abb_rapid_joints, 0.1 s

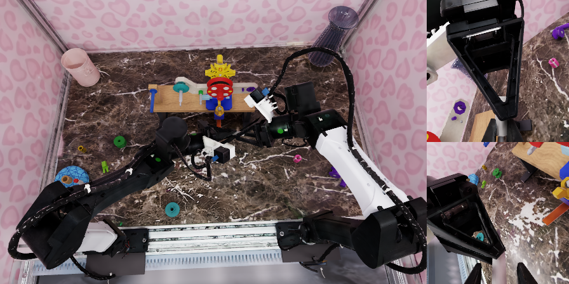R joints 14 80 62 -42 -54 -8, 269 -94 213, 6 86 -50, 65 -42 -64, 36. L joints -43 89 46 29 28 55, 272 -66 211, 29 -94 -21, -69 -5 -72, 11. Camera 5 -2 879, 34 -1 -94, -4 -100 0
T_ROB_R: MoveAbsJ [14.5,80.0,62.0,-41.5,-54.5,-8.1], vmax, fine, tool0;
T_ROB_R: g_MoveTo 35.8;
T_ROB_L: MoveAbsJ [-42.9,88.6,46.1,29.4,28.2,55.2], vmax, fine, tool0;
T_ROB_L: g_MoveTo 10.8;

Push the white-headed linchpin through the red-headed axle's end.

T_ROB_R: MoveAbsJ [14.6,79.0,62.1,-40.8,-53.2,-8.2], vmax, fine, tool0;
T_ROB_R: g_MoveTo 35.6;
T_ROB_L: g_MoveTo 0.3;
